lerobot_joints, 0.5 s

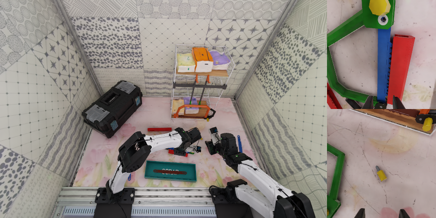R joints 14 54 21 -8 -3 -5, 273 -230 98, 71 22 -67, 32 -95 2, 39. L joints -61 118 90 -53 -14 40, 243 -44 65, 27 -2 -96, -95 15 -26, 24. Camera -119 62 894, 63 -1 -78, 0 -100 1
{"right_j1.pos": 13.9, "right_j2.pos": 54.5, "right_j3.pos": 21.0, "right_j4.pos": -8.3, "right_j5.pos": -2.8, "right_j6.pos": -5.1, "right_grip.pos": 42, "left_j1.pos": -60.7, "left_j2.pos": 118.0, "left_j3.pos": 89.9, "left_j4.pos": -52.8, "left_j5.pos": -14.3, "left_j6.pos": 39.7, "left_grip.pos": 26}

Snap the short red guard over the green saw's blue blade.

{"right_j1.pos": 13.9, "right_j2.pos": 54.5, "right_j3.pos": 21.0, "right_j4.pos": -8.3, "right_j5.pos": -2.8, "right_j6.pos": -5.1, "right_grip.pos": 43, "left_j1.pos": -56.5, "left_j2.pos": 125.7, "left_j3.pos": 102.5, "left_j4.pos": -65.9, "left_j5.pos": -2.4, "left_j6.pos": 43.8, "left_grip.pos": 78}
